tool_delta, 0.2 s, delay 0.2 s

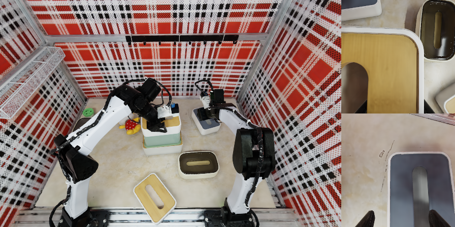R 187 668 553, -18 80 58, 95 -1 31, 63. L -33 557 389, 49 87 6, 12 0 -99, 46. Camera 795, 0 77 64, 100 1 0

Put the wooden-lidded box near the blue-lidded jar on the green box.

R500500500500500500501 L499505498498500502454
